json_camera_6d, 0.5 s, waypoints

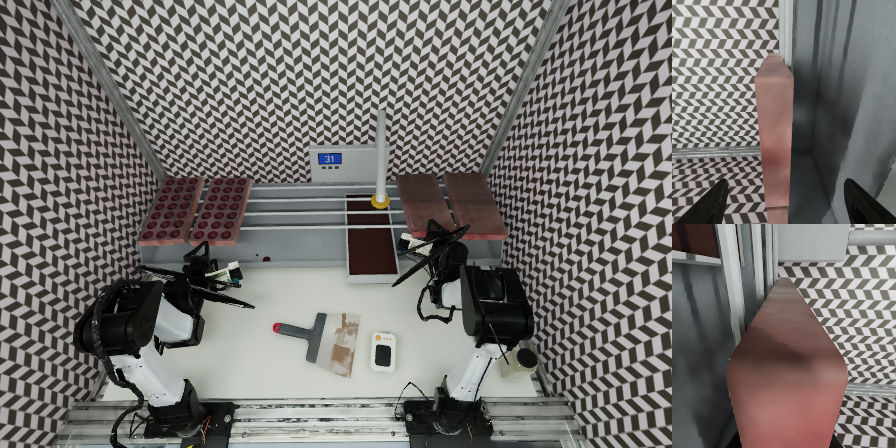R 286 7 928, -2 -72 70, -2 -70 -72, 24. L -371 87 904, 0 -73 69, 2 69 73, 80. Camera 879, -1 -64 -77
{"right": {"position": [0.286, 0.007, 0.928], "rotation": [-1.000, 0.023, 0.000, -0.017, -0.696, -0.718], "gripper": 0.024}, "left": {"position": [-0.371, 0.087, 0.904], "rotation": [1.000, -0.016, -0.012, 0.020, 0.687, 0.726], "gripper": 0.080}}

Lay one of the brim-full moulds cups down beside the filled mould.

{"right": {"position": [0.286, -0.014, 0.903], "rotation": [-1.000, 0.024, 0.001, -0.016, -0.627, -0.779], "gripper": 0.000}, "left": {"position": [-0.370, 0.089, 0.898], "rotation": [1.000, -0.004, -0.009, 0.009, 0.689, 0.725], "gripper": 0.080}}
